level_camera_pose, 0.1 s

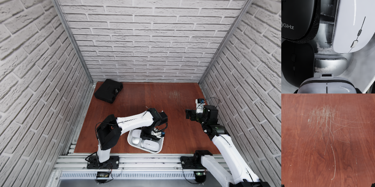R 386 689 407, 0 58 82, 100 0 0, 92. L 40 773 265, -19 98 -3, -18 -7 -98, 55. Camera 882, 2 78 63, 100 -2 0
R597672352500558582600500500092 L510693316481598497482493402055

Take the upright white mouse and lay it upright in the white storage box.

L506693312476597499473492404041
